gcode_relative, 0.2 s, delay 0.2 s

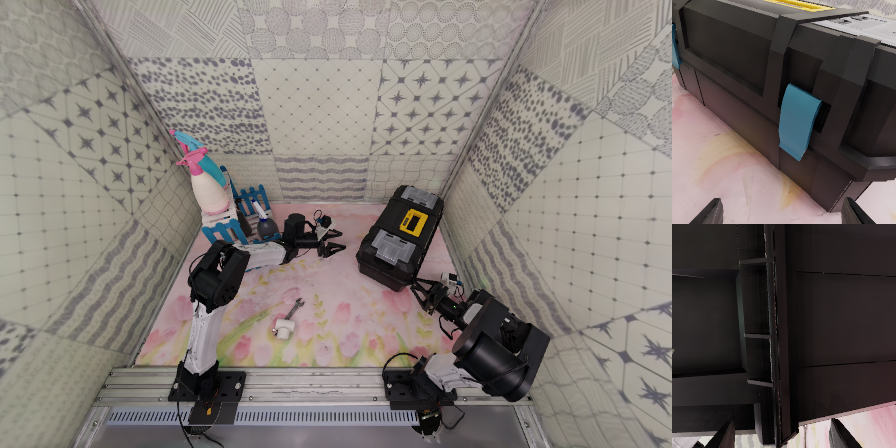R 264 -333 101, 73 67 -15, -10 -11 -99, 50. L 433 -82 119, 15 -97 -20, -98 -17 8, 64. Camera -47 -60 802, 64 -1 -77, 0 -100 0

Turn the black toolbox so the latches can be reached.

T1 G91 G1 X-16.6 Y29.8 Z13.0 A-2.7 B3.4 C2.2 S59.9
T2 G91 G1 X-5.0 Y-17.6 Z-3.2 A0.1 B0.3 C-0.5 S64.2
